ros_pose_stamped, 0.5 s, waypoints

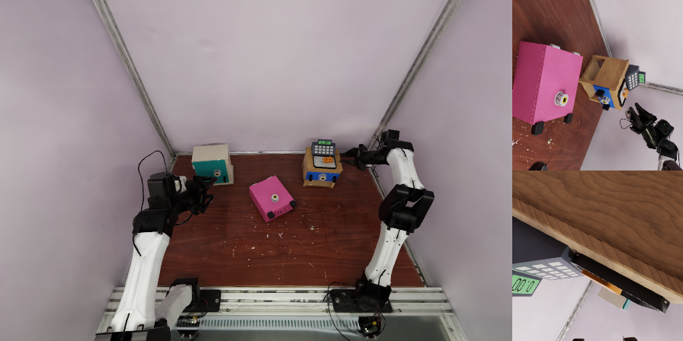R 515 -319 203, 45 71 -54, -86 18 -48, 21. L 290 222 296, 70 -56 -45, 37 -26 89, 69. Camera -112 59 873, 64 1 -77, 0 -100 -2
right_pose: {position: {x: 0.5154, y: -0.3192, z: 0.2029}, orientation: {x: -0.634, y: 0.605, z: 0.094, w: 0.472}}
right_gripper: {position: 0.0209}
left_pose: {position: {x: 0.2902, y: 0.2215, z: 0.2960}, orientation: {x: 0.762, y: 0.381, z: 0.221, w: 0.475}}
left_gripper: {position: 0.0693}

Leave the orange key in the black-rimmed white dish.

right_pose: {position: {x: 0.5118, y: -0.3266, z: 0.2161}, orientation: {x: -0.635, y: 0.598, z: 0.088, w: 0.482}}
right_gripper: {position: 0.0213}
left_pose: {position: {x: 0.2902, y: 0.2216, z: 0.2961}, orientation: {x: 0.762, y: 0.381, z: 0.222, w: 0.475}}
left_gripper: {position: 0.0703}
